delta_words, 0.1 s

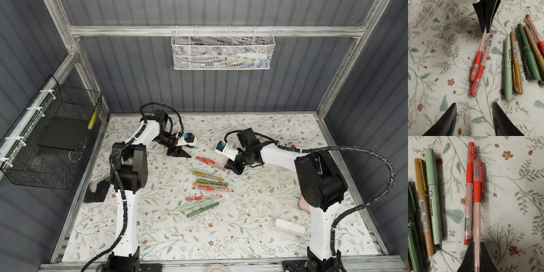R 98 850 542, -52 82 23, 45 4 89, 8. L -69 807 591, 75 66 -2, -18 17 -97, 46. Camera 877, -1 77 64, 100 1 0

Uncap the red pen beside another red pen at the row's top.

R right 7 up 50 near 9 tipaway 3 ccw 10 tipleft 4 close 4 L right 25 up 9 near 14 tipaway 3 cw 2 tipright 1 open 1
